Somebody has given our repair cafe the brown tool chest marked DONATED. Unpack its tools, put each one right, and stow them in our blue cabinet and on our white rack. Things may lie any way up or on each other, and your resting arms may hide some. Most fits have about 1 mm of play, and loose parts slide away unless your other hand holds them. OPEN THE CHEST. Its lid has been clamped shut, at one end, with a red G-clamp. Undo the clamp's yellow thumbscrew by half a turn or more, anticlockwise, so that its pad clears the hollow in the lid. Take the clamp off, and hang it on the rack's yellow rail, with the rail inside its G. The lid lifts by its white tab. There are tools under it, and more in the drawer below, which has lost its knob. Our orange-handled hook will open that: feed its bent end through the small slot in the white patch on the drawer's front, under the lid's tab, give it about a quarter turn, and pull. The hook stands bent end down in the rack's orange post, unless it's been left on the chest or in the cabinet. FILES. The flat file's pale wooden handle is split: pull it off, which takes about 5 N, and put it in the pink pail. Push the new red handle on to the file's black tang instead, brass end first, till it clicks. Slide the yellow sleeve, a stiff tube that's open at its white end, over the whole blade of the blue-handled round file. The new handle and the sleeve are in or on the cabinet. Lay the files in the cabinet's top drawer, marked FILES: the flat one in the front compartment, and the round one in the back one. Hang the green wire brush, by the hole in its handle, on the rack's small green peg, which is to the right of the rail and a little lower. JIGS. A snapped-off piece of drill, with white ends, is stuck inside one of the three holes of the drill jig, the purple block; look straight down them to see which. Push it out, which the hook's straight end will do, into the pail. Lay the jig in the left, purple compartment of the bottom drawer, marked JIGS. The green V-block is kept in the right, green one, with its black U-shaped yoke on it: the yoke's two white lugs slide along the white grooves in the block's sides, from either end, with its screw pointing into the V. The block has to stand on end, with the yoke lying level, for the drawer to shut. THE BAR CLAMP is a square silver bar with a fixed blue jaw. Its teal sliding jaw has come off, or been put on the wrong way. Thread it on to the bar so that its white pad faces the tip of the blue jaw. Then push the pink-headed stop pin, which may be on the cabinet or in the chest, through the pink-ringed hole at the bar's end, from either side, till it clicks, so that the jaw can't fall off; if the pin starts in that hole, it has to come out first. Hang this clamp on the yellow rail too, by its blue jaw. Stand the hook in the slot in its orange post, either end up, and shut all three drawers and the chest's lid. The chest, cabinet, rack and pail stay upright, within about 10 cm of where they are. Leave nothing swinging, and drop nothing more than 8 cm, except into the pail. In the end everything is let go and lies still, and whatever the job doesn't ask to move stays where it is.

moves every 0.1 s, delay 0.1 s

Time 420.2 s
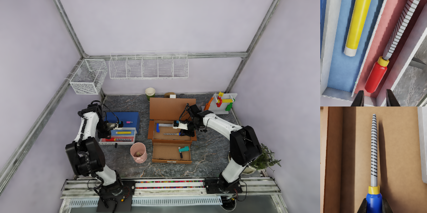C551 R531701353451587495505508600017 L415689345506600498535496406027

R498484506505500502490 L506490504499470502500
R498484506505500502490 L506491504499470502500
R498484506506500502490 L506492504498470502500
R498485506505500502490 L505493504498469502500
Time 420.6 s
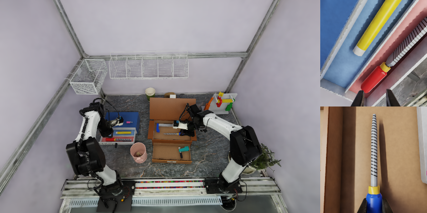C551 R531700354451587496505508600017 L417687346506600499559496419027

R499489504504500501490 L504493504498469502500
R499495504 L504495504498470502500
L504495504498470502500
R501502500 L504495505499470502500
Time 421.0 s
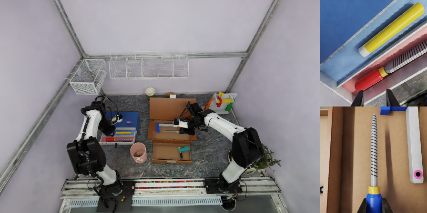C551 R531696355449586499505504600017 L419686347507600499579494439027

R501502500 L503495505499470502500
R501502500 L503495505499470503500
R501502500 L503495506499470503500
R501502500 L504495506499470503500
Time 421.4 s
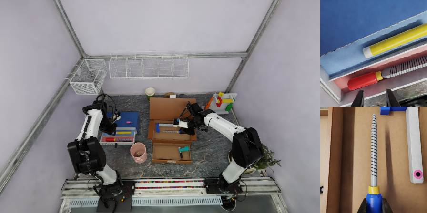C551 R531696355449586499505504600017 L420686348507600500593494463027

R501502500 L503496506499469503500
R501502500 L503496506499469503500
R501502500 L503496506499469503500
L502496506499470503500
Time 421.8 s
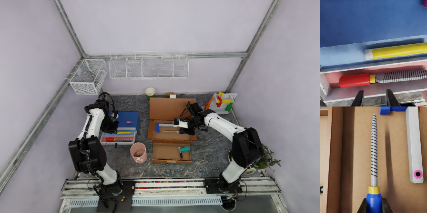C551 R531696355449586500505504600017 L422686350507600500599493490027

L502496506499470503500
L502496506499470503500
L503496506499470503500
L504497506500470503500
